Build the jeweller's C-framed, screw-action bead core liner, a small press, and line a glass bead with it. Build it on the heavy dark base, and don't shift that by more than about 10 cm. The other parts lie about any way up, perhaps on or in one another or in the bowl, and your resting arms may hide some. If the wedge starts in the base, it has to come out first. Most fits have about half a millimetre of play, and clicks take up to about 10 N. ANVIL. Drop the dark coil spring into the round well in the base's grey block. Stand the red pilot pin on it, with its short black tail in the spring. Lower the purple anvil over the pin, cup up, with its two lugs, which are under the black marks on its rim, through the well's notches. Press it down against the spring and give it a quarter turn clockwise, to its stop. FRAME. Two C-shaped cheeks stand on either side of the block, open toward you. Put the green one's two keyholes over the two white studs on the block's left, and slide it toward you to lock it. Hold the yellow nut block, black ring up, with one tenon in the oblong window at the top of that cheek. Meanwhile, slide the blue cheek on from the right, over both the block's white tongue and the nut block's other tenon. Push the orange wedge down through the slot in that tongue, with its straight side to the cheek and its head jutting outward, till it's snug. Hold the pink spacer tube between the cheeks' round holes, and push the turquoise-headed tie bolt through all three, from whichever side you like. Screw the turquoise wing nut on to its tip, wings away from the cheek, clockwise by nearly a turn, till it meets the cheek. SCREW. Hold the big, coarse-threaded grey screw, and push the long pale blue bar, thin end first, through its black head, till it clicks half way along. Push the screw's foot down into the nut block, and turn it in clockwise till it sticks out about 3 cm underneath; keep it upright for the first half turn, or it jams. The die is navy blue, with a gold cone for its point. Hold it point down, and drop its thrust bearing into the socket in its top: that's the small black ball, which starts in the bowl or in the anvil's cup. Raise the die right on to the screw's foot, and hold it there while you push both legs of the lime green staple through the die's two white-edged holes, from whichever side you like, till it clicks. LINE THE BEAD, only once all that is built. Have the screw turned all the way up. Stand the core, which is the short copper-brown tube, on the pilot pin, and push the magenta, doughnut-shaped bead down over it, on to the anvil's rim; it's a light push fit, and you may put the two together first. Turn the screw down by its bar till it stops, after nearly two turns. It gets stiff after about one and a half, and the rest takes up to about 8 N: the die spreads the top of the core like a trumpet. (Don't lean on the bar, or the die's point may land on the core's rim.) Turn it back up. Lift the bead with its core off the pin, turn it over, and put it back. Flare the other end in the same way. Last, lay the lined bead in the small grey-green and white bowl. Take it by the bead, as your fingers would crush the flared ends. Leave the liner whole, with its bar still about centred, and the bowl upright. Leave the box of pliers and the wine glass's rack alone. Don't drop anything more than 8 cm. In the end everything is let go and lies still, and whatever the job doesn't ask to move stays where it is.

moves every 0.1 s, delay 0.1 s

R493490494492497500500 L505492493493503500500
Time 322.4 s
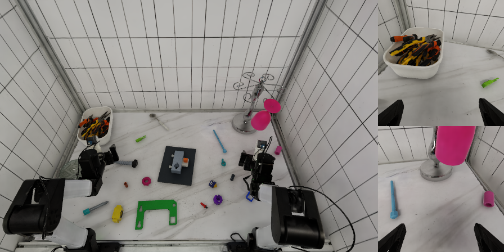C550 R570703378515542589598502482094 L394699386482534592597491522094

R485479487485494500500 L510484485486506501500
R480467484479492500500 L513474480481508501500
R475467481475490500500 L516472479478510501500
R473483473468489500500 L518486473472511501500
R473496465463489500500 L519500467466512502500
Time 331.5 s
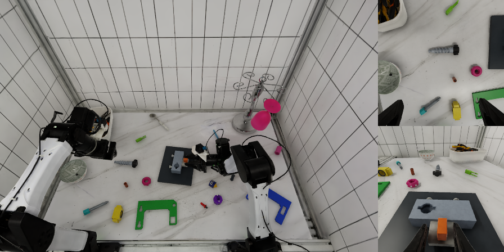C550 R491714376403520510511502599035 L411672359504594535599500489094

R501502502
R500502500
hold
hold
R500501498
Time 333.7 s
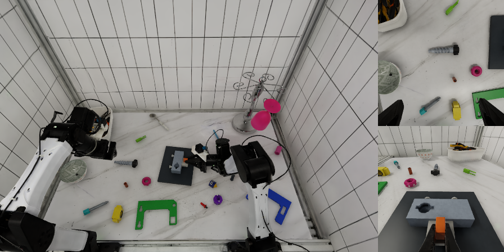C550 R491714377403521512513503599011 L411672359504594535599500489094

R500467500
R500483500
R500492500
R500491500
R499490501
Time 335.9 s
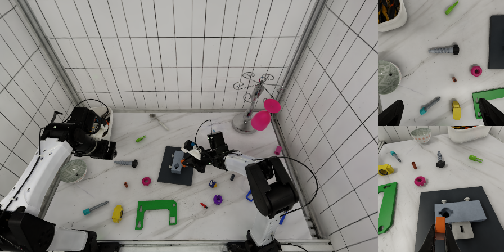C550 R489702365417554515523509597011 L411672359504594535599500489094

R513520479486512470490
R514521478485513470490
R515522478485513470490
R516522477486513470490
R516521477486513470490
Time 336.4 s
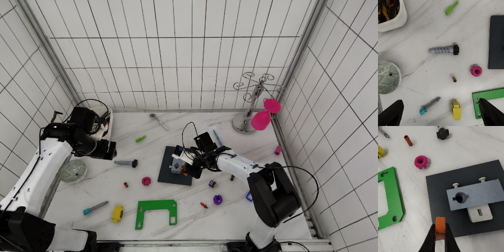C550 R489704357440579512534512593011 L411672359504594535599500489094

R517522477487514470490
R517524477486514469490
R519529476485514468490
R520532475485514467490
R521531474486513468490
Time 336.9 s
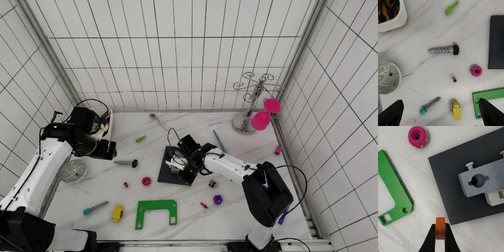C550 R488707348467594506547511587011 L411672359504594535599500489094

R521529474486513468490
R521527474487513468490
R521525475488512468490
R522520480490510474490
R522520483492508477490
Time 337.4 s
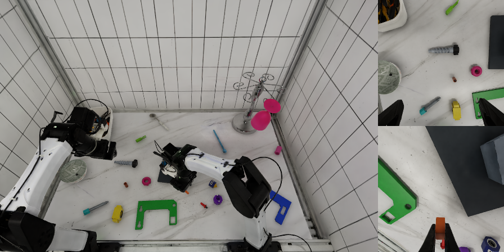C550 R488713340495600495559507581011 L411672359504594535599500489094

R521520487494507481490
R518521488494505482490
R516520489495504484490
R515516492496503486490
R515515495497503489490
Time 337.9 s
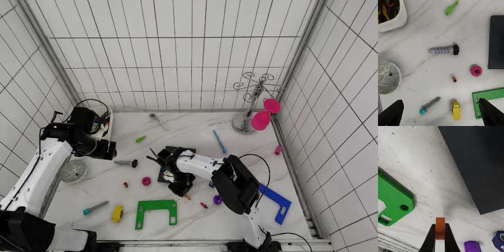C550 R490717336508599489564504577011 L411672359504594535599500489094

R514515496498502490490
R514518496498501491490
R514520496498501491490
R513519496498501491490
R515518495497501491490
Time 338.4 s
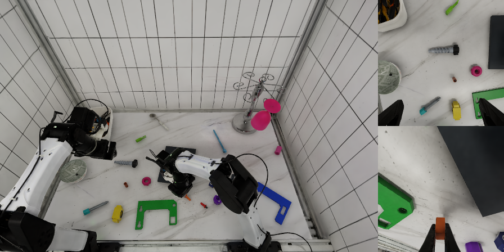C550 R490719336509599488565503576011 L411672359504594535599500489094

R515516495497501491490
R515515495497501491490
R515515495497501491490
R515515495497501491490
R514512495498500492490
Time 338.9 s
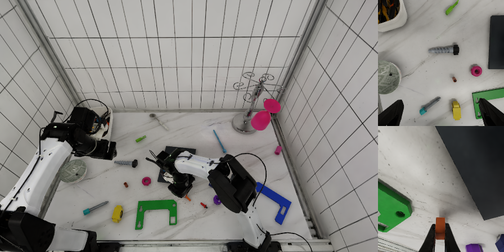C550 R490720336511599488565502576011 L411672359504594535599500489094

R512507496498500494490
R508503497499500496490
R506503497
R504502498
R502502499
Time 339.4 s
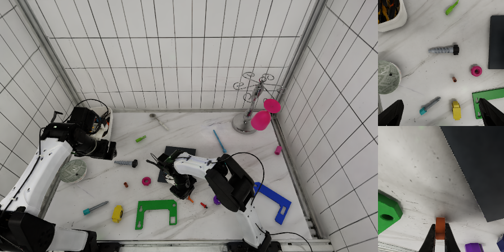C550 R493722335516598486566499575011 L411672359504594535599500489094

hold
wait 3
R500501500500500500518
R500501500500500500518
R500501500500500500515
R497497502
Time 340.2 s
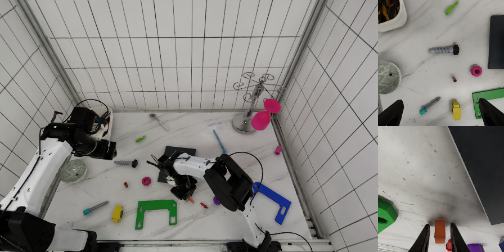C550 R494724335519597485566499575028 L411672359504594535599500489094

R496494503502500503500
R496494503502500503500
R498480506502499503500
R501467509502497504500
R514464514503493507508
R527466518504489509508
R539473518504486509500
